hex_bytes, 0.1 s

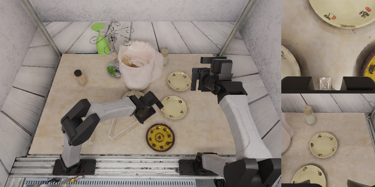R 283 639 418, -2 69 73, 100 0 2, 74. L 7 853 325, 28 94 19, 56 0 -83, 12. Camera 866, 0 86 51, 100 0 0

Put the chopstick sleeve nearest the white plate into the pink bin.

80080080080080080012A83D7F276F808835808ED3
